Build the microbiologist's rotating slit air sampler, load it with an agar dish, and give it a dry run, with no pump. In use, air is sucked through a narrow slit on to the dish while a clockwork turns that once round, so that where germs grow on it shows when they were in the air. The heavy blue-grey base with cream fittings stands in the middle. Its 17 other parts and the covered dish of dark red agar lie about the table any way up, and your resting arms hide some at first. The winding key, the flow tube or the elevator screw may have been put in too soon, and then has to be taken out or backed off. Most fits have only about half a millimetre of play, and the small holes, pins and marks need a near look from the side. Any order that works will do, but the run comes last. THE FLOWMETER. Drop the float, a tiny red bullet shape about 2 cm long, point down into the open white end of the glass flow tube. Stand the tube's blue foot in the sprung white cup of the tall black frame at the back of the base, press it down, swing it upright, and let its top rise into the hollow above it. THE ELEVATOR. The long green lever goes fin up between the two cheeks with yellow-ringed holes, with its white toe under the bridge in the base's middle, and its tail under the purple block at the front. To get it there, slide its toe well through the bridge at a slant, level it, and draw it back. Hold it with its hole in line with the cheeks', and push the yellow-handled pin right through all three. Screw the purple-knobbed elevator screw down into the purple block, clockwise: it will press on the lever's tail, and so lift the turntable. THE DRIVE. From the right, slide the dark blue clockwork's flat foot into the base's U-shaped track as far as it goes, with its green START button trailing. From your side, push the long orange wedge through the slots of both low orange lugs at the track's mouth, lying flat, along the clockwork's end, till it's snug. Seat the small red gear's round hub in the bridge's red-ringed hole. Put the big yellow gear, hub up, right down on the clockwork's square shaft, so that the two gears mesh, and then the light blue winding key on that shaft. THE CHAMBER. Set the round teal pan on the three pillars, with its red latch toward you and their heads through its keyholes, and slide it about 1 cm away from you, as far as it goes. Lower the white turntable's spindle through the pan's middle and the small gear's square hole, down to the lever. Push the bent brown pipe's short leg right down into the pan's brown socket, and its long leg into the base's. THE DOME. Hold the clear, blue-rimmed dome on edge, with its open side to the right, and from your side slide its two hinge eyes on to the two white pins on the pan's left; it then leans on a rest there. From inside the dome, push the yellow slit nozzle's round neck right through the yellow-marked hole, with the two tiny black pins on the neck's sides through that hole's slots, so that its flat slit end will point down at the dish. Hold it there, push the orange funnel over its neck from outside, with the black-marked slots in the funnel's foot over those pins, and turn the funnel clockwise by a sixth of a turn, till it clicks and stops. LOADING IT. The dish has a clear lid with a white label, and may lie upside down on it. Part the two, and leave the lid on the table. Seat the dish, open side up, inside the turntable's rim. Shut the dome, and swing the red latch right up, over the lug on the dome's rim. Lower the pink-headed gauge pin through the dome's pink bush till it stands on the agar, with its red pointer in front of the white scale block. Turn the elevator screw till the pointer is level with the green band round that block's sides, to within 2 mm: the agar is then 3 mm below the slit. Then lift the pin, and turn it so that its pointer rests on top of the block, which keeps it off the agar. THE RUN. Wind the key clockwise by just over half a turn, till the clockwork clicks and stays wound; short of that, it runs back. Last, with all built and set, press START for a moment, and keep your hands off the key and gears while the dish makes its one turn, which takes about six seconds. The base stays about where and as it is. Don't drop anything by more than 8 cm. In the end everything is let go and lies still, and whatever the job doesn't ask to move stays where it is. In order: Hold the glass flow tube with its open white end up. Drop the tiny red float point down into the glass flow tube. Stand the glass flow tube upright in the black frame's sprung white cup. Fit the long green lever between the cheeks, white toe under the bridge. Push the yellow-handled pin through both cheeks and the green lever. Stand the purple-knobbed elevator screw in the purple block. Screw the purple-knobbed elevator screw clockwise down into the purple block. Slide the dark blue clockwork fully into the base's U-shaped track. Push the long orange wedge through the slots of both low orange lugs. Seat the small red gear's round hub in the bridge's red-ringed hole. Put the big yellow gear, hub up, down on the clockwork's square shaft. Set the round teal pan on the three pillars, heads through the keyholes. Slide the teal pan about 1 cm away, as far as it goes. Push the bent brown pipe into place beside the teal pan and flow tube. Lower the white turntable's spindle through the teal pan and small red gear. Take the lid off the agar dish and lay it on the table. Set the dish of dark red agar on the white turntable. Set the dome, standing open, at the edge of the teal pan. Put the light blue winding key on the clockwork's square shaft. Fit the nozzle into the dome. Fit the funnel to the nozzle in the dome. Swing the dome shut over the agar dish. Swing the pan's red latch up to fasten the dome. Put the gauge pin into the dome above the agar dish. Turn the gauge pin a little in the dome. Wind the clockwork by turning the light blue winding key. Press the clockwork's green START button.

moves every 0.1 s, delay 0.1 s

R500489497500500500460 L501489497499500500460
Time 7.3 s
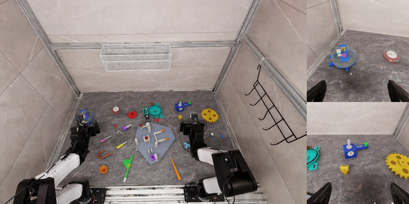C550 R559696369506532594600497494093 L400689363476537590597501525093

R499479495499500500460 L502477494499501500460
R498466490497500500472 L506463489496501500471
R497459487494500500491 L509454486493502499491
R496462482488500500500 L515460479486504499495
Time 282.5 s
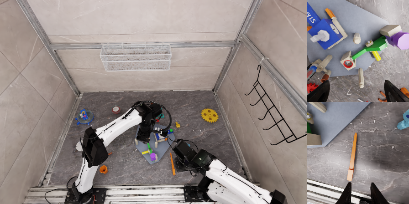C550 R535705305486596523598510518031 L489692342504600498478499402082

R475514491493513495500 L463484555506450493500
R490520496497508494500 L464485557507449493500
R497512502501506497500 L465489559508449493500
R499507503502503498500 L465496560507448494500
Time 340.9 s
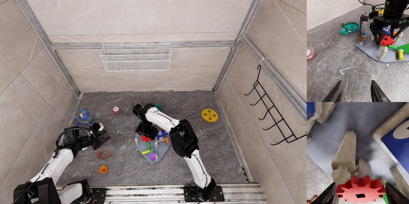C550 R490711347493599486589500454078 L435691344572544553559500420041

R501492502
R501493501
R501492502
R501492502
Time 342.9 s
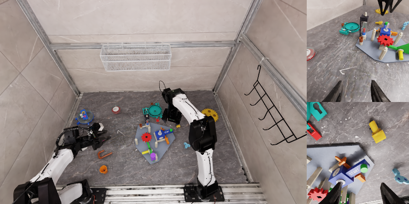C550 R532699366499600493594498466054 L435691344572544553559500420041

R574496535514486499500
R574495535514486499500
R574495535514486498500
R573498534513486498500
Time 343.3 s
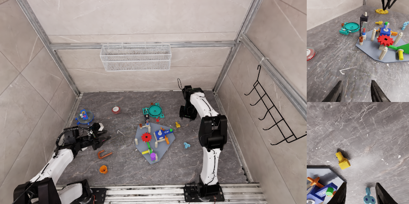C550 R558701374501600500596499472046 L435691344572544553559500420041

R572501535512486498500
R572505537510486498500
R572507537509487498500
R570506540511490498500
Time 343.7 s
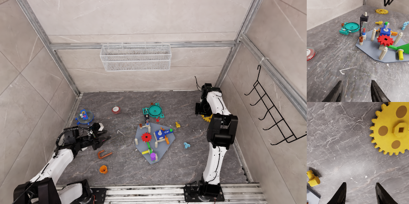C550 R583703383502600507598499479046 L435691344572544553559500420041

R569503542514493498500
R548509533511495499500
R527517522507496500500
R508513513504496501500
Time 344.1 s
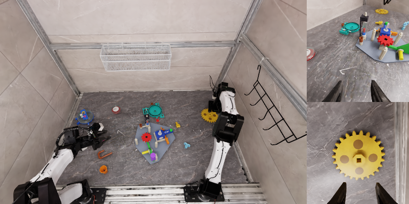C550 R606707391506599514598497480046 L435691344572544553559500420041

R497505513504496501500
R496498512505496501500
R496496512506497501500
R496495512506497501500
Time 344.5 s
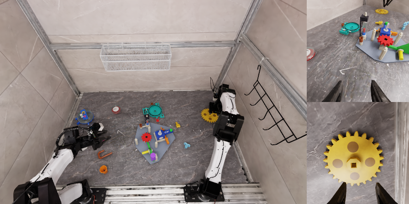C550 R608711391505599513598497481046 L435691344572544553559500420041

R496495512506497501500
R496496510505498501500
R497496507503498501500
R498497504
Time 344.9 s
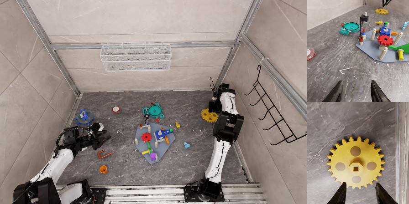C550 R607711394504599516599499483046 L435691344572544553559500420041

R500497501
R501497501
R501497501
R501498500
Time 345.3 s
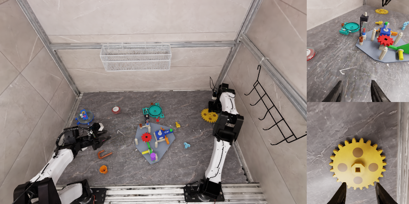C550 R606710394503598517599499484046 L435691344572544553559500420041

hold
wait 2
R498507500
R496514502
R496514502
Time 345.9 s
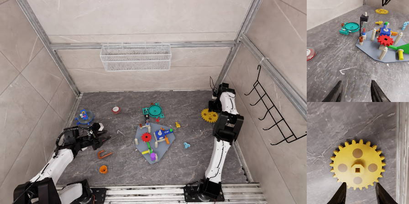C550 R607710395504598518599499484046 L435691344572544553559500420041

R496518502
R497520502
R498523501
R498525500
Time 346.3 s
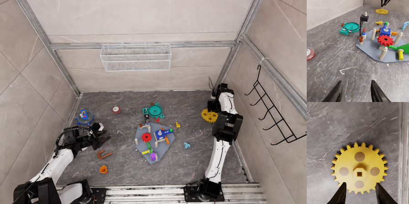C550 R606712396504598520599499485046 L435691344572544553559500420041

R498523499
R499522499
R499521499
R499522499
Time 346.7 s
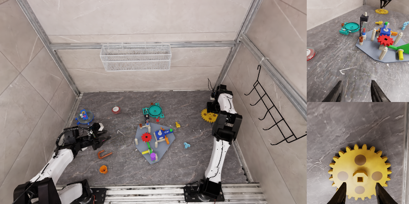C550 R606715397504598520599499485046 L435691344572544553559500420041

R498520498
R498518497
R498515497
R498514497
